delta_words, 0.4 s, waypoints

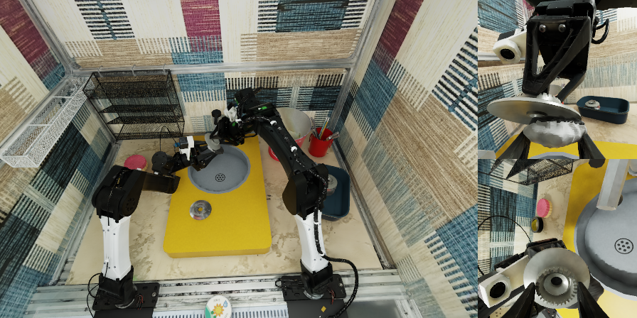R -92 577 583, -75 64 20, 67 73 17, 41. L -111 617 572, 93 -26 25, 29 16 -94, 45. Camera 853, -2 77 64, 100 2 0

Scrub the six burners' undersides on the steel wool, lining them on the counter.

R right 16 down 11 near 44 tipnear 2 tipright 1 close 13 L right 2 up 2 near 2 tipaway 1 close 5
